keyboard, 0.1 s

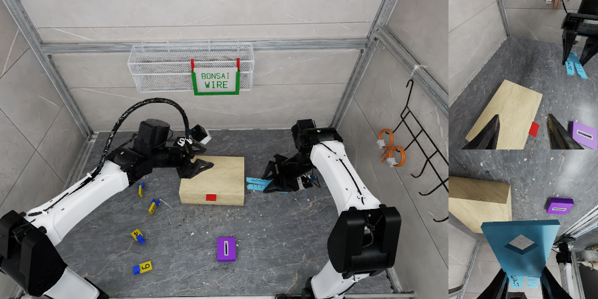R 121 664 429, -59 81 2, 7 8 -99, 38. L -62 599 482, 78 50 38, 39 9 -92, 56. Camera 885, -1 76 65, 100 1 0

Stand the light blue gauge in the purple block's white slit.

R> a8 w2 j2 x38 L> a1 f1 s7 e3
